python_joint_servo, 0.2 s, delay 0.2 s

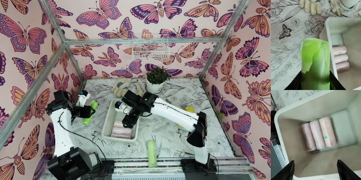R joints 60 116 117 -69 -10 -2, 211 115 197, 2 41 -91, 90 -40 -16, 74. L joints 27 74 74 -74 31 35, 263 341 221, 45 -36 -82, -29 -92 26, 42. Camera -118 72 883, 63 0 -77, -1 -100 -1
right.servo_j([1.045, 2.030, 2.034, -1.198, -0.181, -0.039])
right.gripper.move(0.074)
left.servo_j([0.465, 1.283, 1.284, -1.284, 0.543, 0.609])
left.gripper.move(0.042)

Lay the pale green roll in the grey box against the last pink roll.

right.servo_j([1.253, 1.652, 1.560, -1.139, 0.186, 0.692])
right.gripper.move(0.076)
left.gripper.move(0.020)
